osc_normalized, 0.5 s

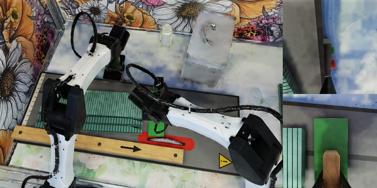R 303 5 80, 41 -1 -91, -3 -100 0, 20. L 446 162 82, 15 -2 -99, 98 -12 15, 0. Camera -37 37 896, 45 3 -89, 3 -100 -2

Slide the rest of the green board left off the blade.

[0.005, -0.018, -0.023, 0.010, -0.001, 0.003, -0.04, 0.000, 0.000, 0.000, 0.000, 0.000, 0.000, 1.00]
